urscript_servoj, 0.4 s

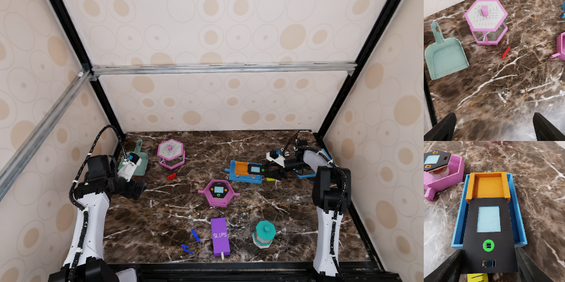R joints -5 140 109 -56 -57 -85, 487 -209 47, 12 84 -54, 99 -14 -1, 60. L joints 19 72 63 -48 23 37, 320 344 198, 61 -21 -77, -40 -91 -7, 86. Camera -109 38 907, 67 2 -74, 2 -100 -1
servoj([-0.0917, 2.4369, 1.9095, -0.9693, -0.9974, -1.4777]) # right
rq_move(93) # right
servoj([0.3311, 1.2566, 1.1013, -0.8318, 0.3975, 0.6405]) # left
rq_move(23) # left

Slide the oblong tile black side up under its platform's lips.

servoj([-0.0488, 2.4326, 1.8870, -0.8915, -1.0078, -1.4077]) # right
rq_move(203) # right
